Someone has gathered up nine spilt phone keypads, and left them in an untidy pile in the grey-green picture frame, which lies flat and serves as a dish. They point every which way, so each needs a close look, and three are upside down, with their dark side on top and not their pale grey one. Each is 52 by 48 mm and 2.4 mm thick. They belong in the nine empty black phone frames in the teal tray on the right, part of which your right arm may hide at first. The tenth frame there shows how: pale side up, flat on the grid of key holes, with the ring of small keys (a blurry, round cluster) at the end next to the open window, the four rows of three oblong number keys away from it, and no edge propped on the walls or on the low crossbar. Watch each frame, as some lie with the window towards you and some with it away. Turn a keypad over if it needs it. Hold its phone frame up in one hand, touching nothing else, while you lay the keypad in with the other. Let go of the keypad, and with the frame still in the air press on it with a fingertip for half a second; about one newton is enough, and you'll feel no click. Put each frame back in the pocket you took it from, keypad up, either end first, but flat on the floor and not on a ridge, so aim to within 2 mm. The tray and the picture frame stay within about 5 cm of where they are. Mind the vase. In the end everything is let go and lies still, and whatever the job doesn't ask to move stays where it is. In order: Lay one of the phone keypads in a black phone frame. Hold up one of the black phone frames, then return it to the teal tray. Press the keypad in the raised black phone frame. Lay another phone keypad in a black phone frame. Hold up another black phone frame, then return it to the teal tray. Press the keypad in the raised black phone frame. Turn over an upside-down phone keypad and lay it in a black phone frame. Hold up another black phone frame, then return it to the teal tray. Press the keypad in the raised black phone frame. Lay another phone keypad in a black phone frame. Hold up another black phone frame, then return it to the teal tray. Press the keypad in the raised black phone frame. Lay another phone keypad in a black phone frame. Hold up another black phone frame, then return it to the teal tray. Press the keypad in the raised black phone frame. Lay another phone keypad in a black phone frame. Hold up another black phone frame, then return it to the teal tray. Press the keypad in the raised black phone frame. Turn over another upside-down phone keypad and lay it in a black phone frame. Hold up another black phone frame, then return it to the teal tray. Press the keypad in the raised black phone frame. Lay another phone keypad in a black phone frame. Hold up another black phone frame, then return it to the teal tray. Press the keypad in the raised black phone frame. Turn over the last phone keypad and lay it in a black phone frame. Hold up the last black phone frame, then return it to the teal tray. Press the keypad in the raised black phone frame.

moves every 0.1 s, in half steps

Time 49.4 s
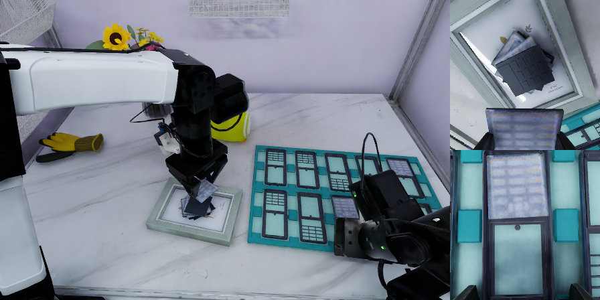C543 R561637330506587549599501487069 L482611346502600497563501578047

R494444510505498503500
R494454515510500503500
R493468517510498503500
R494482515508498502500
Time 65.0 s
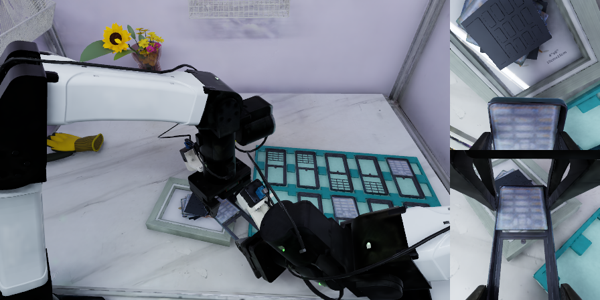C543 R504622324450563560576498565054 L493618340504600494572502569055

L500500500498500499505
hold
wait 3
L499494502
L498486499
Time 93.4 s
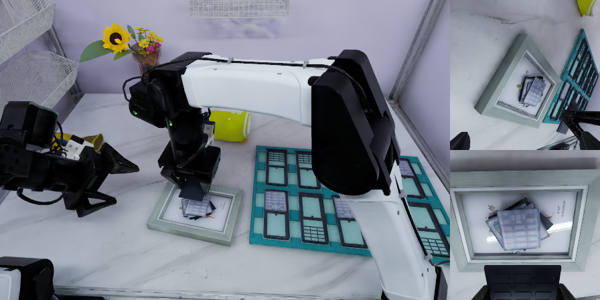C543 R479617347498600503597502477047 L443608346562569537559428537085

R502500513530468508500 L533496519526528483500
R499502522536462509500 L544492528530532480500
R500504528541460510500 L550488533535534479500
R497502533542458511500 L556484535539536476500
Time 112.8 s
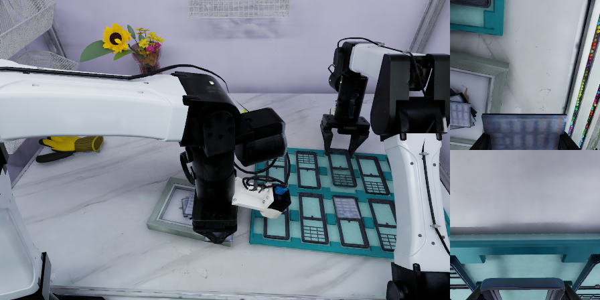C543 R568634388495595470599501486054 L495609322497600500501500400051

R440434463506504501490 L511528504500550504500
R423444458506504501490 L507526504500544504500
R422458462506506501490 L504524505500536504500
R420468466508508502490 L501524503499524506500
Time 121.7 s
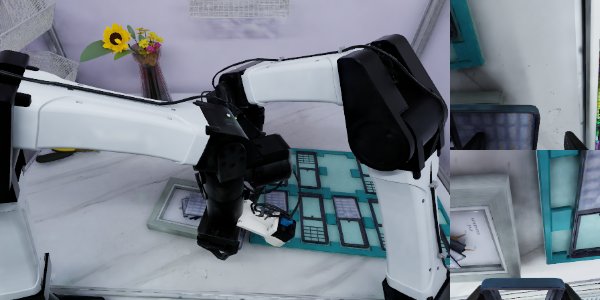C543 R502626345493595470596499472054 L498620321496600500479499402061

R495492497 L493508489
R495492497 L493508489
R495492497 L493494489
R495492497 L493480489
R497492498 L494470490
R500494500 L498464492
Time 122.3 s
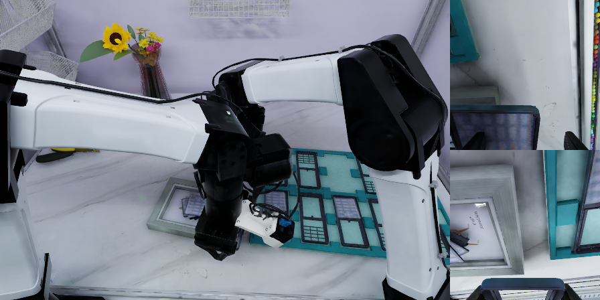C543 R501625344490594468596501472054 L497619320494600499479497402061

R502496504 L502470497
R506500506505498496490 L504476498
R507504508505498496490 L507482500
R507506508505500496490 L507482500
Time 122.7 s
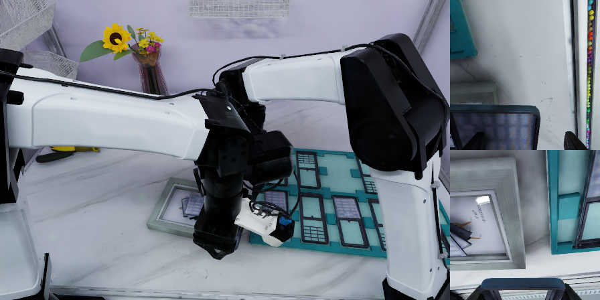C543 R501624343489594467596501471054 L497617319493600498479496402061

R507506508505500496490 L507484500
R507506508505498496490 L507484500
R505506507505498496490 L507484500
R505506507505498496490 L504484500
R505506507 L502488501
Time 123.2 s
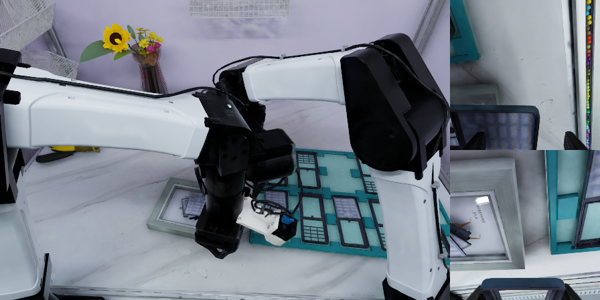C543 R501624343489594467596501471054 L498616319495600499478497402061

R503506506 L499492502
R501504505 L497496501
R499504502
R499504502
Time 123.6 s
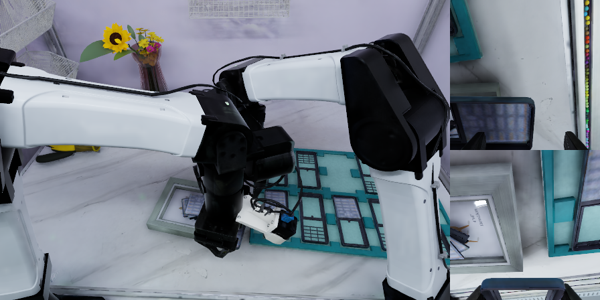C543 R502624344491594468596500472054 L498615319495600499478498402061

R499504502
R499504502
hold
hold
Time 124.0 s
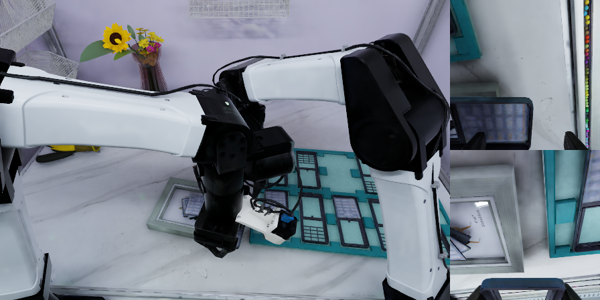C543 R501624344490595469596501472054 L498615319495600499478498402061

hold
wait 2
R501504498 L499486497
R501504498 L497472494
R508506498 L495458481
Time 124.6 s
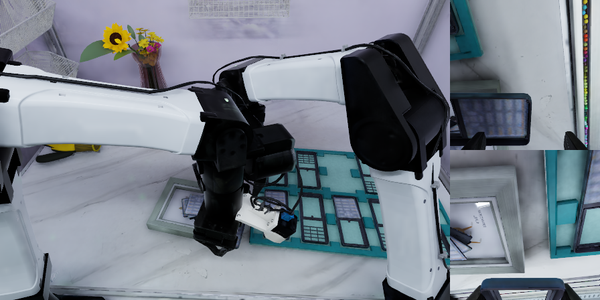C543 R501624344490595469596501472054 L498613319495600499478498402061

R518508497 L490454469
R539504504 L474474492
R558496512501498498490 L462494526500494504500
R569488528502496501490 L454516559500492504500
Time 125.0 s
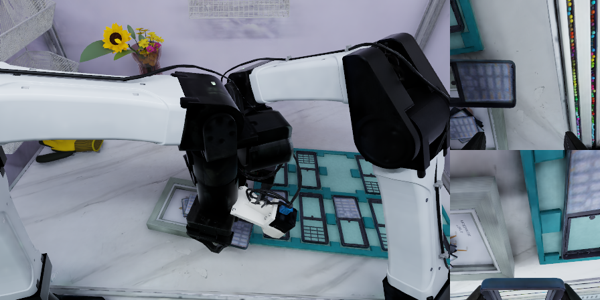C543 R506626346490594468596500472054 L495607319498600500479500402061

R573486533503494499490 L450534575500492507500
R573490530501492498490 L455540574500498507500
R575492527499490497490 L464540574501500503500
R574492528498490499490 L468540576
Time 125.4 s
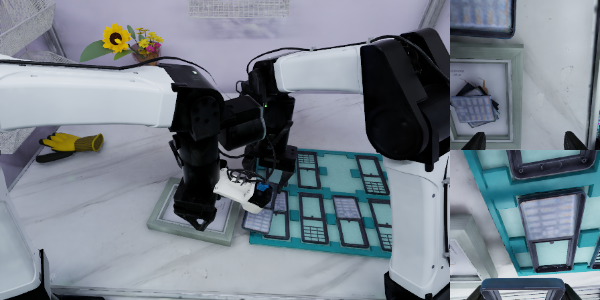C543 R517625353490595470596502473054 L488610331496600500484500401061

R574492531498488499490 L467546578501502503500
R558494524498490499490 L474544561
R556496530499490497490 L477548552500504504500
R562500536498490496490 L478556547499502506500
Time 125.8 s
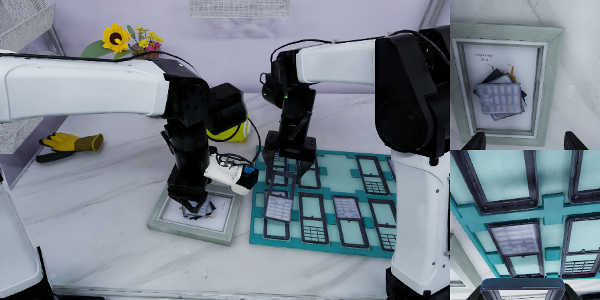C543 R527624359490595471597503475054 L484612341497600503486502401061

R570504543495490497490 L475560552498500508500
R578510545495490497490 L479560545498500508500
R582512542493490496490 L483558534497500505500
R577510539493488496490 L486556524
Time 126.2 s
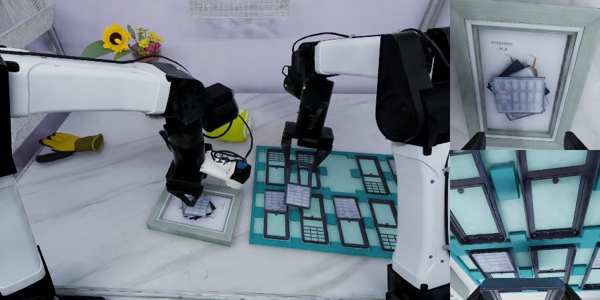C543 R539625368490596472597503477054 L481617348496600504487503401061

R575510543493488496490 L489546515497500505500
R575512543493488496490 L493540508496500507500
R574514540492488498490 L495536501494502506500
R575518538492488498490 L494534499494502506500
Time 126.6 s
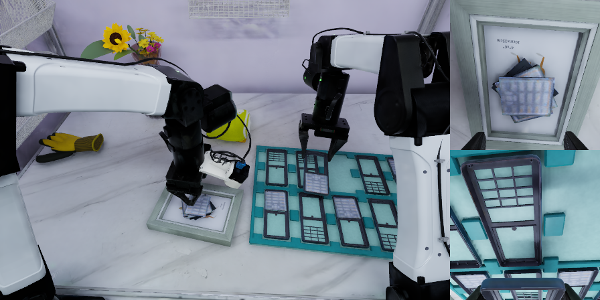C543 R551626377492596473598503480054 L481618350496600505487504401061

R574520536492490498490 L494532499494502506500
R569520533492490498490 L492532498494500506500
R549516519491492499490 L492528498494500506500
R539516513491492499490 L494518499
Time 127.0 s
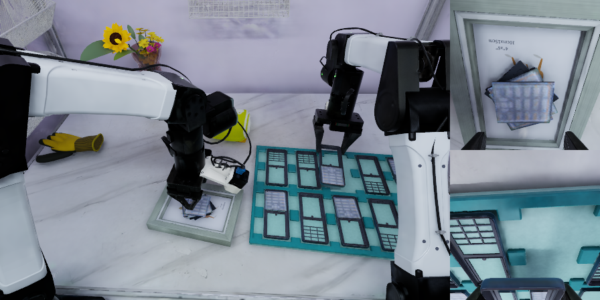C543 R561628385493596474598502482054 L481622349494600502487502401061

R532516509491492499490 L497506501
R529518510491494499490
R528520507491494499490
R527518502491496499490
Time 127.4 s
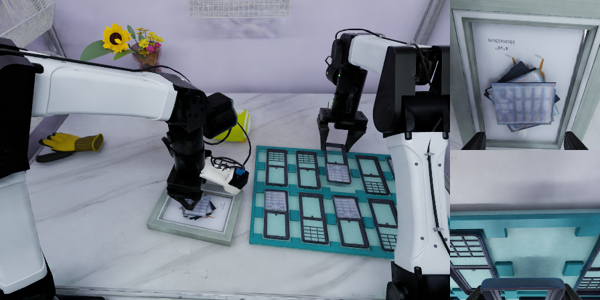C543 R565630388494596474599502485054 L480623350494600502487501401061

R518514497491498499490
R512516495491498499490
R511518497491498499490
R511522497491498499490
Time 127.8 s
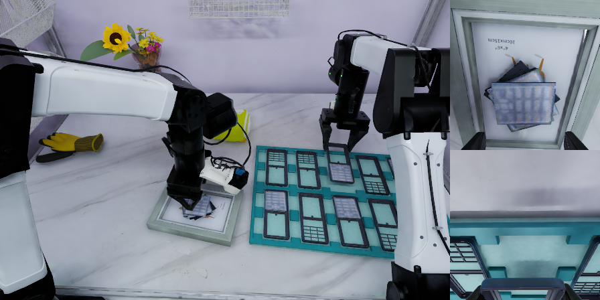C543 R567631389494596473599502486054 L480623350494600502487501401061

R514524499491498499490
R514522496491498499490
R511518497494498499490
R507514492494500499490
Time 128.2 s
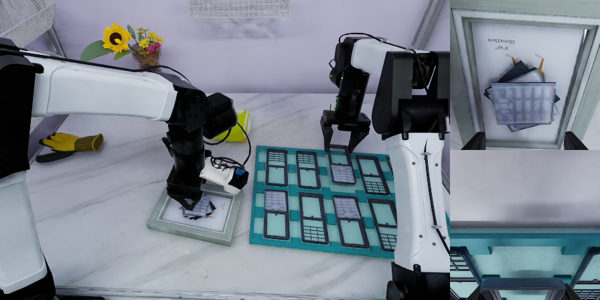C543 R568632389495596473599502487054 L480623350494600502487501401061

R504512493494500499490
R504512493493500500490
R504512493493500500490
R502512492493500500490
R502510492494500499490
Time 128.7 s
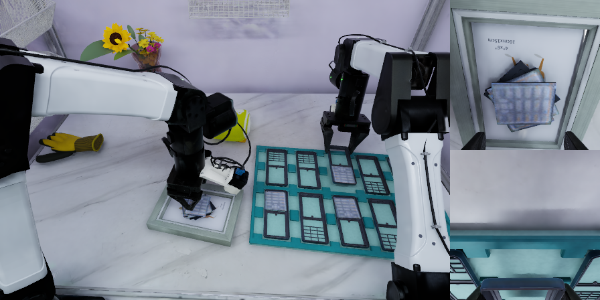C543 R568633389495596471599502488054 L480623350494600502487501401061

R501506494
R502502497
hold
hold
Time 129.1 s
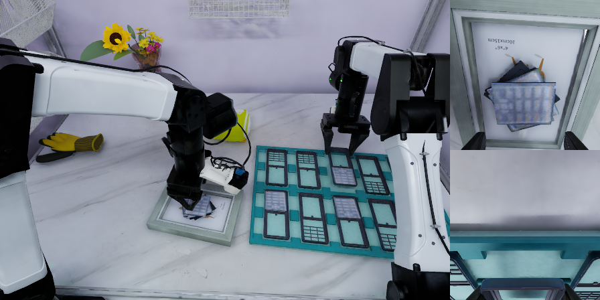C543 R569634388495595470599501488054 L480623350494600502487501401061

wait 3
R499508502 L503514499
R497516501 L504526500499500497500
R497518501 L506528501
R497522501 L511528504500498496500
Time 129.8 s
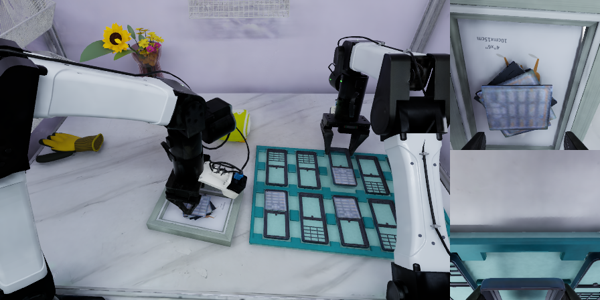C543 R569634389495595470599501488054 L479625349493600501487500401061

R498522499 L514526508
R498522499 L514528508500498496500
R498520499 L512526507
R498518499 L512522507
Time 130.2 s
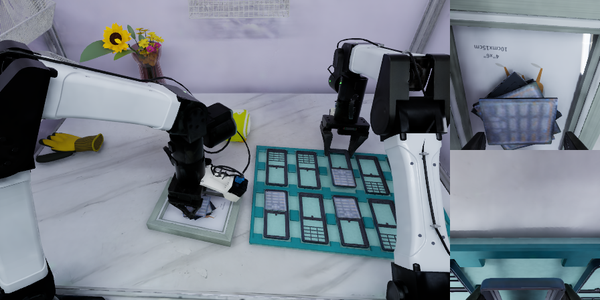C543 R569636389495595470599501488054 L480628349494600501487500401061

R497516498 L510516506
R497516498 L510512506
R497516498 L509510505
R497516498 L507508504
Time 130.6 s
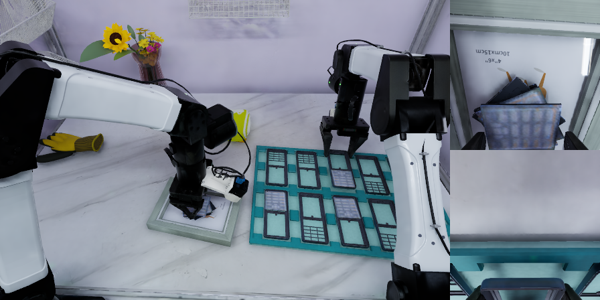C543 R569637388495595470599501488054 L481629349495600501487500401061

R497514498 L507508504
R497510501 L505508503
R499510502 L505506503
R497512501499502502490 L503504502
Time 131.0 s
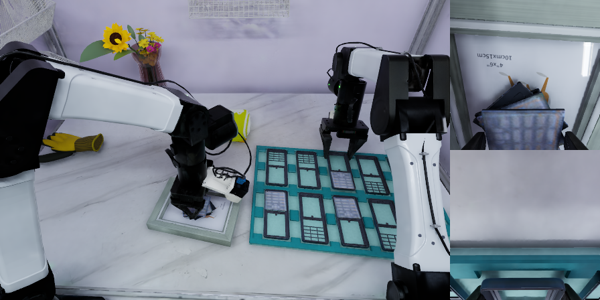C543 R569638388495595470599501488054 L481630350495600501487500401061

R497510501
R496508500
R497504501
hold
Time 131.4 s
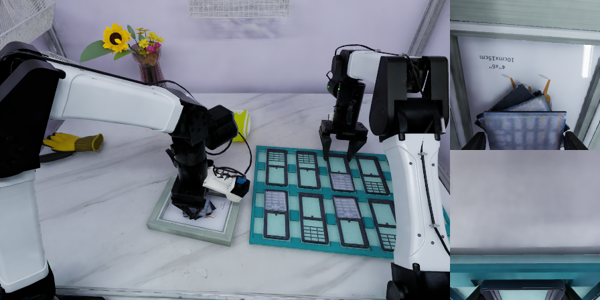C543 R569639388495595469599501488054 L482630350495600501488501401061

hold
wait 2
R499498502500500500517
R499498502500500500517 L500502500
R499498502500500500513
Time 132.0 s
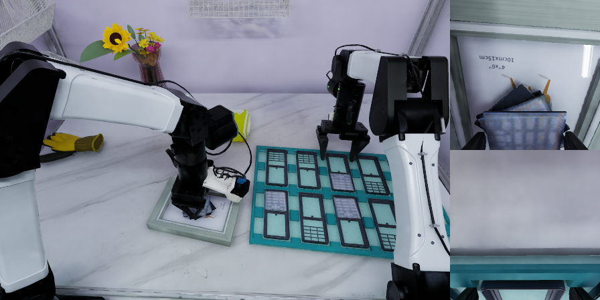C543 R569639388495595469599501488069 L481630350495600501488501401061

hold
R499496502
R499492502
R500480500
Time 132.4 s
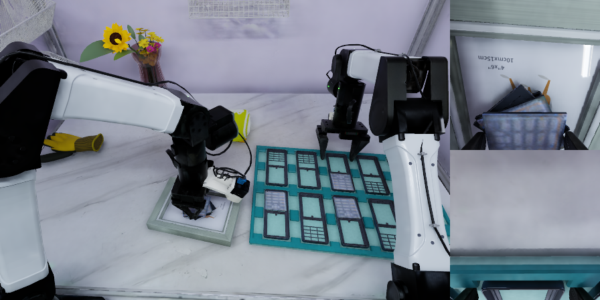C543 R569639389495595469599501488069 L481630350495600501488500401061

R499470497
R498458496501500498500
R499452495504500500500
R527446490507500500500
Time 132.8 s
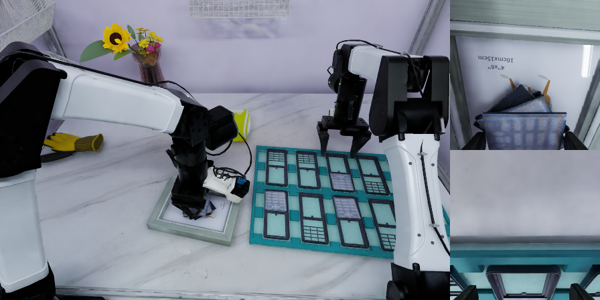C543 R569636389495595469599501488069 L481630350495600501488500401061

R553438489510500499500
R550440489510500499500
R558452487507498500500
R552470486503496499500
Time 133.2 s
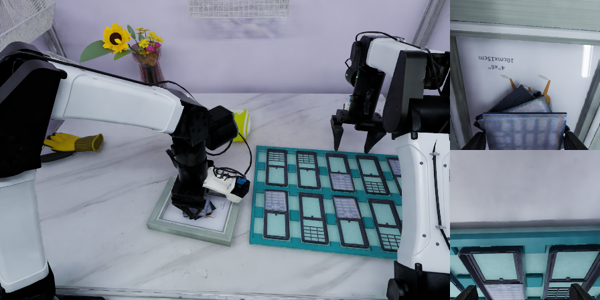C543 R577632389494596473599502484069 L481630350495600501488501401061

R550480485503494499500
R544482488503492499500
R539484488501494498500
R527482493503494499500
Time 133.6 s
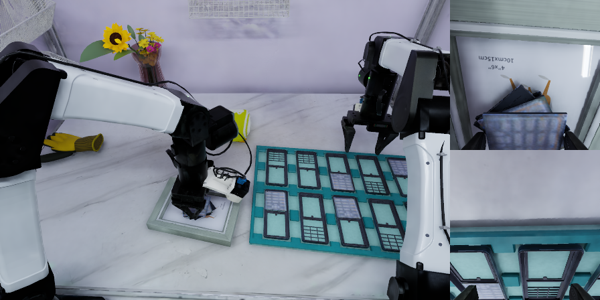C543 R583632387493596472599502484069 L481630350495600501488501401061

R520488493501494498500
R515492495501494498500
R515496495
R519498495500496500500
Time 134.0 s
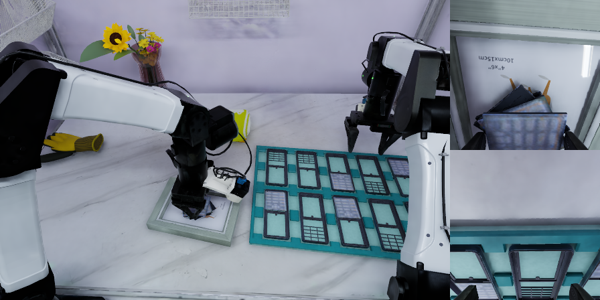C543 R585632387494596472599502485069 L481630350495600501488501401061

R520502493
R520506493498496499500
R514506496
R508506498
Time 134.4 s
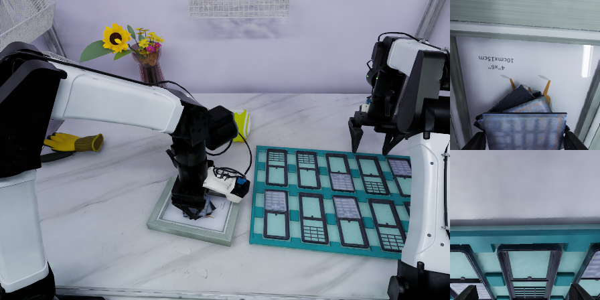C543 R587632387494596472599502485069 L481630350495600501488501401061

R505504499
R505502499
R505500499
R505498499
